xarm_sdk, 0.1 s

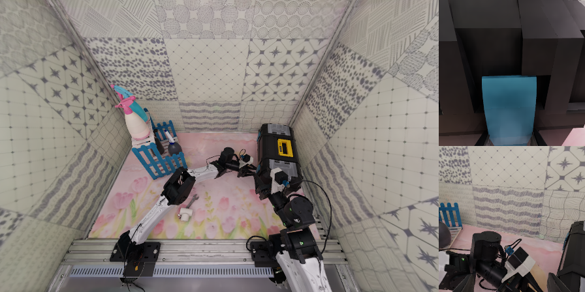R 236 -236 288, 94 34 1, 34 -94 0, 60. L 355 -264 89, -26 -96 -10, -97 26 0, 33. Camera -47 -60 802, 64 -1 -77, 0 -100 0
right.set_servo_cartesian([235.7, -235.8, 287.8, 20.0, -89.3, 179.8])
right.set_gripper_position(543)
left.set_servo_cartesian([355.1, -263.6, 88.6, -177.2, -84.2, -107.7])
left.set_gripper_position(295)

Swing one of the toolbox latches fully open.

right.set_servo_cartesian([235.7, -235.8, 287.4, 20.9, -89.3, 178.9])
left.set_servo_cartesian([352.5, -260.5, 87.7, -181.4, -84.0, -103.4])
left.set_gripper_position(0)
